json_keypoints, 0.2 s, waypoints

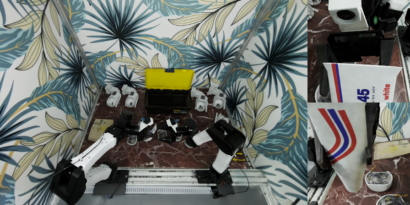R 212 17 150, -11 99 -1, 97 10 -22, 79. L 202 61 193, 8 -91 -40, -98 -14 13, 39. Camera -125 58 884, 62 0 -79, 0 -100 0
{"right": {"points": [224.5, -102.7, 151.6, 163.7, 11.7, 160.8, 259.7, 21.6, 139.1]}, "left": {"points": [192.1, 170.1, 241.1, 172.8, 56.4, 196.7, 231.0, 64.8, 189.3]}}

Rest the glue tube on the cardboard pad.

{"right": {"points": [221.8, -126.0, 159.1, 167.8, -9.3, 177.5, 260.3, -3.2, 141.0]}, "left": {"points": [196.3, 196.7, 247.7, 190.8, 91.3, 189.6, 210.5, 93.7, 187.0]}}
